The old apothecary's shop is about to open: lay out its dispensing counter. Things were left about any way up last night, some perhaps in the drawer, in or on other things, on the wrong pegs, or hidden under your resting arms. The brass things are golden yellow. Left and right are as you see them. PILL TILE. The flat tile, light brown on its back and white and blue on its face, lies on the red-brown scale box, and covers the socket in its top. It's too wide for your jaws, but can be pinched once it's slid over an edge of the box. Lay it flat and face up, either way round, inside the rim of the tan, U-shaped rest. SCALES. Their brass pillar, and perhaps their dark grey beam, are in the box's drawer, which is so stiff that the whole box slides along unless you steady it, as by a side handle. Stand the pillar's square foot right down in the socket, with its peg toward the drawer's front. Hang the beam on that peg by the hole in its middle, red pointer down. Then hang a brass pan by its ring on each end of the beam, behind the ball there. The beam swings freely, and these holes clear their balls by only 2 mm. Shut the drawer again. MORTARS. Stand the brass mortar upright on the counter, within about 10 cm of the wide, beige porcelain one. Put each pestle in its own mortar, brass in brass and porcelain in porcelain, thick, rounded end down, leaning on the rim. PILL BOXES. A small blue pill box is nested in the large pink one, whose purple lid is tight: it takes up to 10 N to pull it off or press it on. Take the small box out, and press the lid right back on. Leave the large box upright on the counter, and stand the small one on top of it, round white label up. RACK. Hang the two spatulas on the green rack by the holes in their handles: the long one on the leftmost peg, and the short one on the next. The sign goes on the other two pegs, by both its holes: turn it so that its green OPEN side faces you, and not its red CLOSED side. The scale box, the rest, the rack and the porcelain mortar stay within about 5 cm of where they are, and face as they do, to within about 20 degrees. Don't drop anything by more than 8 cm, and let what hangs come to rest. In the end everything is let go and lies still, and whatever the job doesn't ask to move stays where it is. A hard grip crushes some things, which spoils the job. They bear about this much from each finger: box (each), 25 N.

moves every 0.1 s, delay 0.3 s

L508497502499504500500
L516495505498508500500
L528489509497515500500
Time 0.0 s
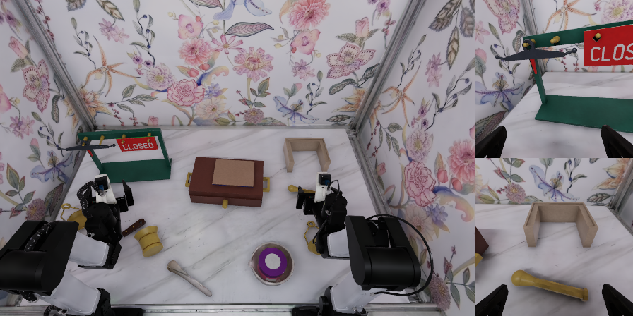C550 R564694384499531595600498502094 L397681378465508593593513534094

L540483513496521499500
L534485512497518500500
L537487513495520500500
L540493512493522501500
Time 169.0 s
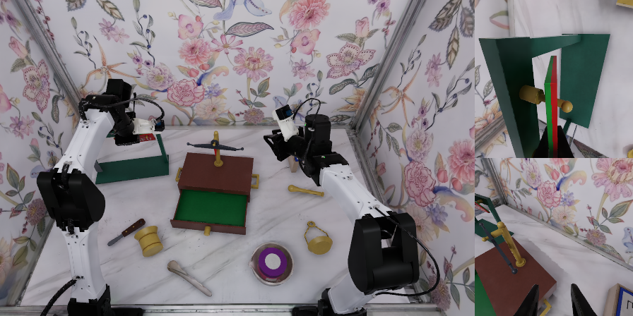C550 R524651403442536573578499562032 L414669416491590543517544412006

hold
hold
L501499499
L501498497
L502498495
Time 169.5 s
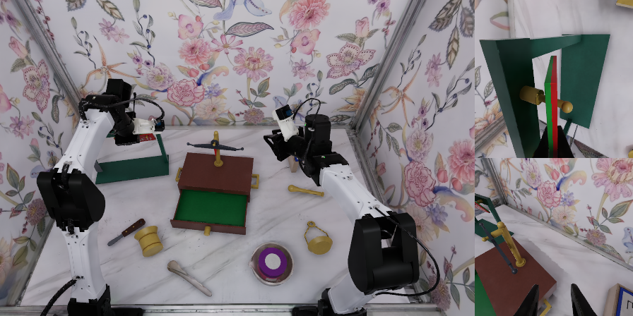C550 R524651403442536573578499562032 L414669416491590543517544412006

L502498493
L502499492
L502499493
L502500494
L501500495
L501501494
L502501493
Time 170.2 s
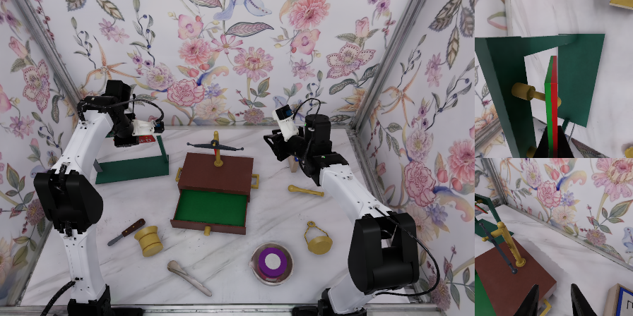C550 R524651403442536573578499562032 L414669414492590542517543411006

L502501492
L503500491
L503500491
L504500491
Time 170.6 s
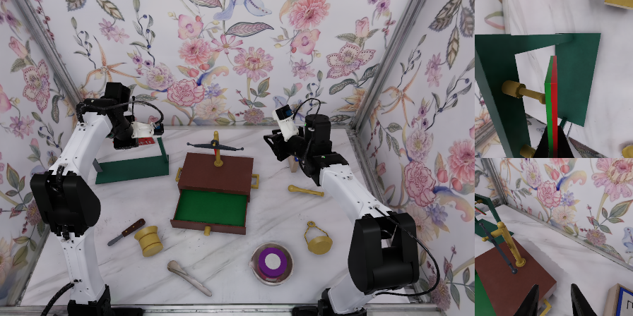C550 R524651403442536573578499562032 L414669413492590542517543411006

L504500494
L503500498
L503501499
L502502499
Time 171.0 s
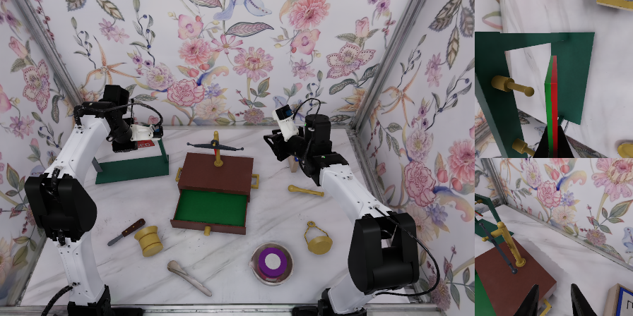C550 R524651403442536573578499562032 L414669409492590543516543411006

L502502499
L502502499
L502502499
hold
hold
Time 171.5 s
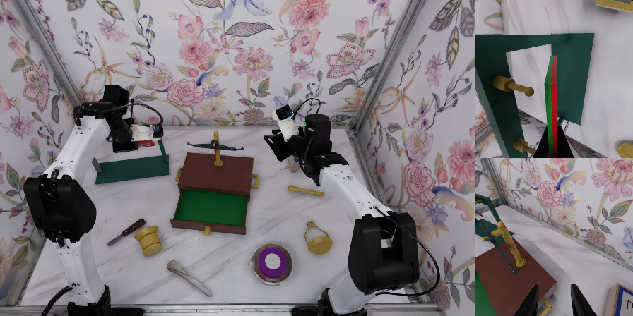C550 R524651403442536573578499562032 L415669409492590543516544412006

hold
hold
hold
hold
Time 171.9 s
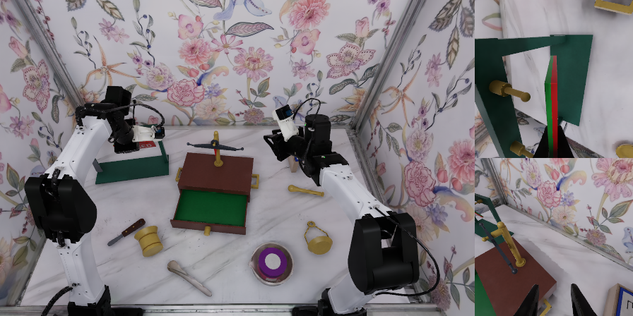C550 R524651403442536573578499562032 L416669409492590543517544412006

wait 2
L501501494500497499495
L502501488500494497495
L503500478500489494495
L505498473502485492495
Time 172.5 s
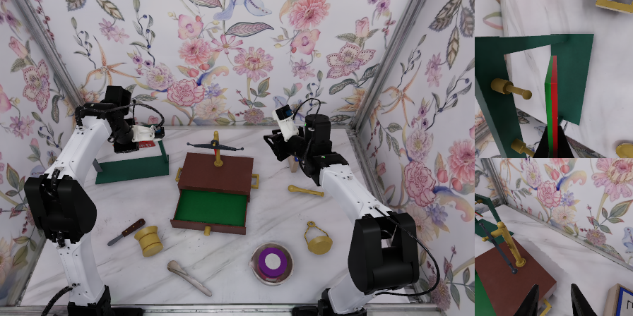C550 R524651403442536573578499562032 L415669409491590543517544412006

L506497469503481491495
L507497470503480490495
L506498477503482491495
L504501483502484492495
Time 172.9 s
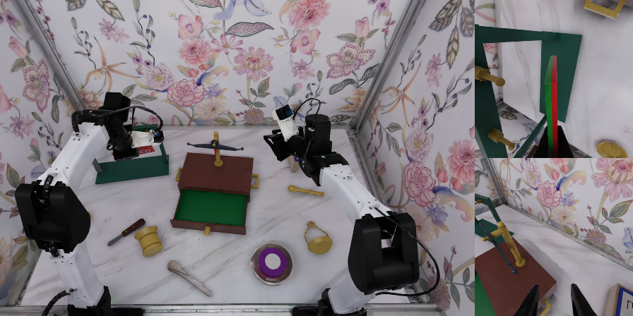C550 R524651403442536573578499562032 L416670401491591541528542414006

L502503492502480491495
L501504498502475488495
L500503503503462482495
L500503503503452476495
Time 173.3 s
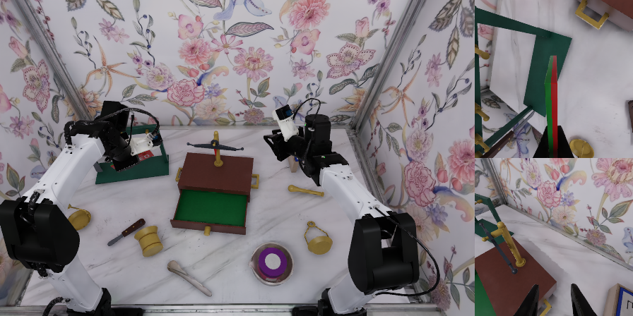C550 R524651403442536573578499562032 L418668392492590543546541421006

L500502503504444472495
L500502502504439470495
L500502502504437469495
L500502502504436468495
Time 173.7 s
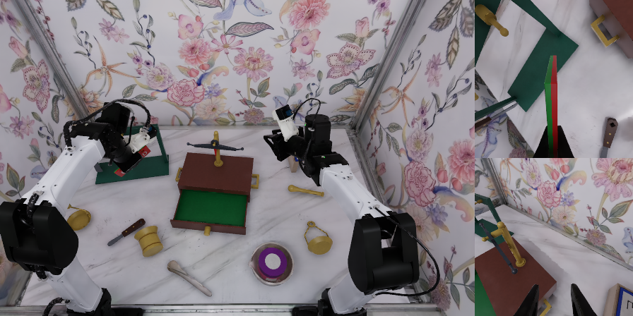C550 R524651403442536573578499562032 L418668391492590542577533445006

L500502502504436468495
L500502502504436468495
L500502502504436468495
L500502502504436467495
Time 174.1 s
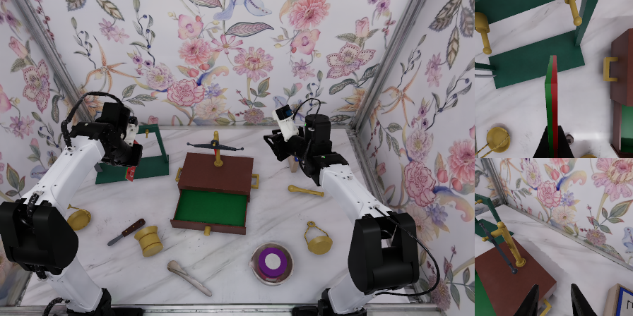C550 R524651403442536573578499562032 L417668391492590542599511493006

L500502502505435467495
L500502503505435467495
L500503502504444472495
L500503501502454476495
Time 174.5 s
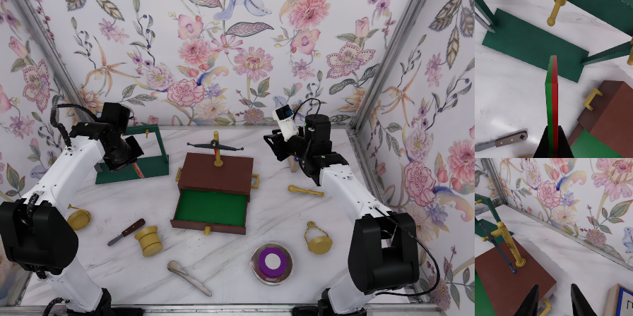C550 R524651403442536573578499562032 L417669391493590542583482553006

L499504506501467483495
L498504511500477488495
L497504521499481490495
L497506530499483491495
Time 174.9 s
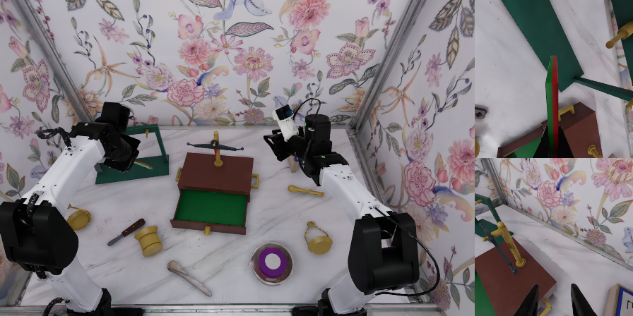C550 R524651403442536573578499562032 L416668391494590544529460587006

L495511533497482490495
L494516528495483491495
L494515521494486492495
L495514516494489494495
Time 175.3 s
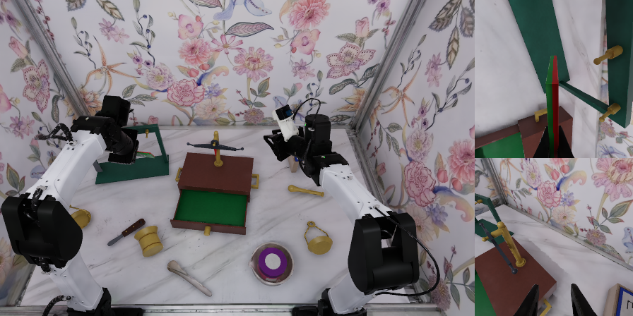C550 R524651403442536573578499562032 L417666396494588547510454588006

L496514512494492495495
L495514511494493496495
L496516509494495497495
L496516506493496498495
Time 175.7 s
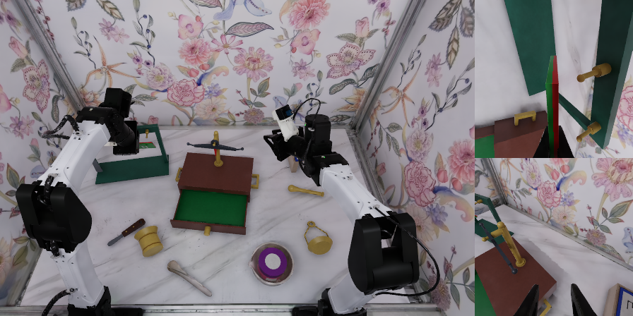C550 R524651403442536573578499562032 L416667405494588547492453588006

L496516506493498498495
L496515507494499499495
L495516508494500499495
L495516506493500500495
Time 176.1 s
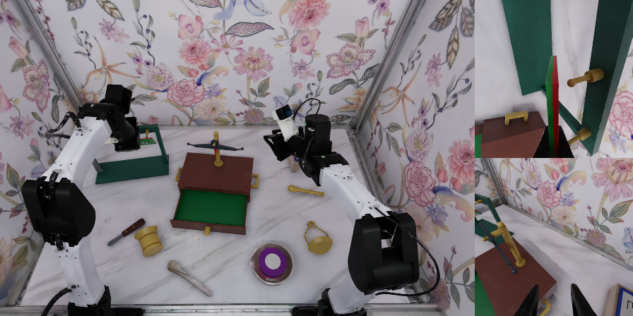C550 R524651403442536573578499562032 L416666408494588547486453587006

L496517504493500500495
L496516502494500500495
L496515501495500500495
L496515501495500500495
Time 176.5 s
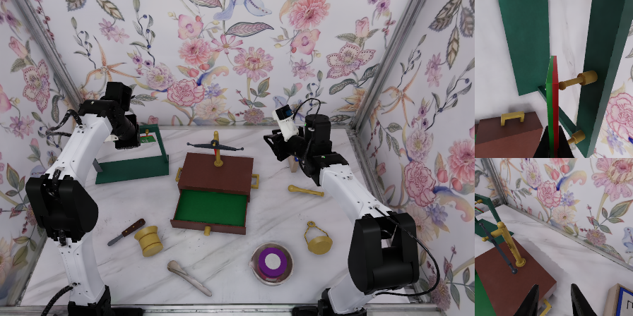C550 R524651403442536573578499562032 L415666410495589546485454587006

L496515501495500500495
L497514501495500500495
L499509500496501500495
L501503499
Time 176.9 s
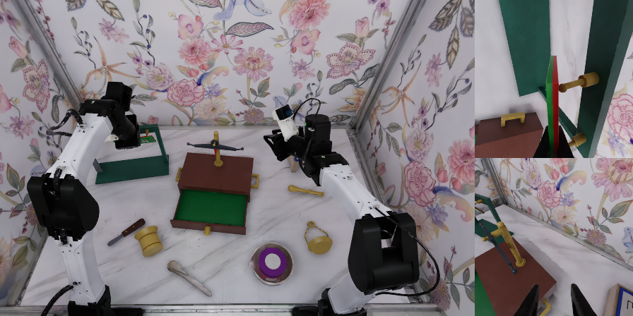C550 R524651403442536573578499562032 L415667411494589545484455588006

hold
hold
hold
hold
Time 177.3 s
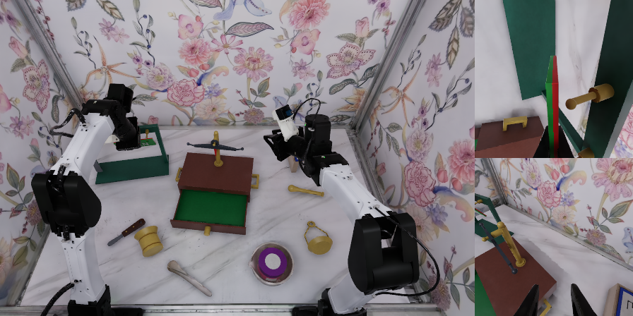C550 R524651403442536573578499562032 L414671411495591542484458589006

hold
hold
L500498501501500500495
L499497502
